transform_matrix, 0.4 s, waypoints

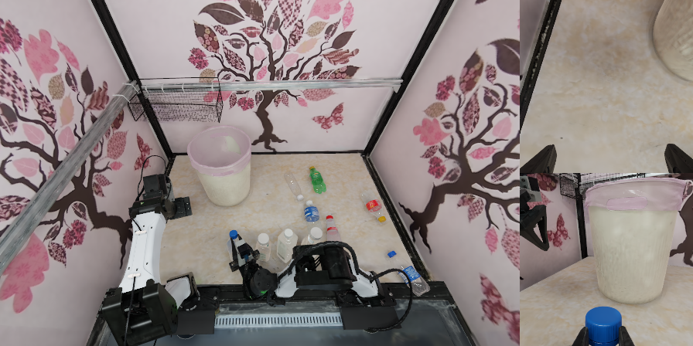R 157 142 150, 90 43 10, 43 -90 -2, 21. L 262 371 189, 50 13 -86, 25 -97 0, 83. Camera -153 53 868, 66 0 -75, -2 -100 -1
right matrix: -0.084 0.432 0.898 0.157 -0.059 -0.902 0.428 0.142 0.995 -0.017 0.102 0.150; gripper: 0.021
left matrix: 0.830 0.248 0.500 0.262 0.211 -0.969 0.129 0.371 0.517 -0.002 -0.856 0.189; gripper: 0.083

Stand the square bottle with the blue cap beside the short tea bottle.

right matrix: -0.066 0.427 0.902 0.141 -0.042 -0.904 0.425 0.136 0.997 -0.010 0.077 0.152; gripper: 0.017
left matrix: 0.830 0.242 0.503 0.262 0.209 -0.970 0.123 0.372 0.518 0.003 -0.855 0.189; gripper: 0.084
